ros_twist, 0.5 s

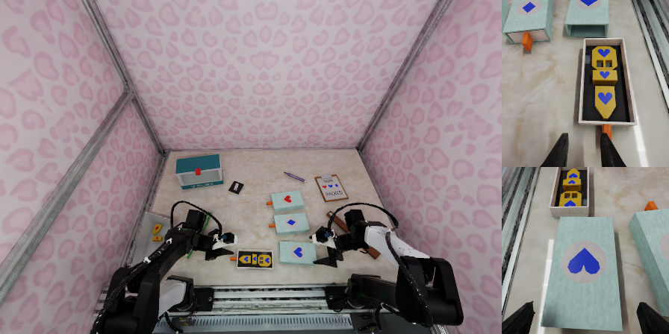R 155 -183 60, 1 78 -63, 100 -3 -2, 91. L 161 145 63, 3 -78 -63, -100 0 -5, 30. Camera -112 66 893, 64 0 -77, -1 -100 0

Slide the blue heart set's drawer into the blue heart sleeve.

right_twist: {linear: {x: -0.013, y: 0.009, z: -0.014}, angular: {x: 0.00, y: -0.01, z: -0.02}}
right_gripper: {position: 0.092}
left_twist: {linear: {x: -0.009, y: 0.011, z: -0.008}, angular: {x: 0.00, y: 0.00, z: -0.01}}
left_gripper: {position: 0.031}
